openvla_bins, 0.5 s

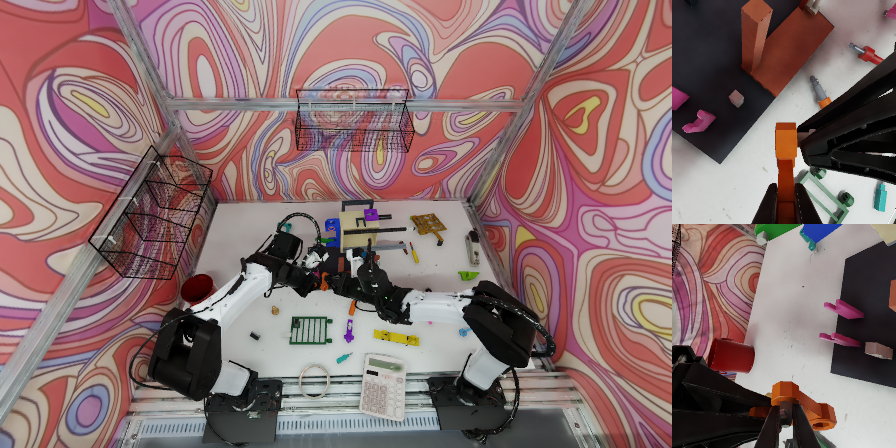R -20 169 843, -78 -14 62, 54 35 76, 7. L -62 186 843, 53 38 76, 66 37 -65, 10. Camera 890, 1 -64 -77

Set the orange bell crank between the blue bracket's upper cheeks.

128 128 128 128 127 128 52 128 128 128 128 128 128 0
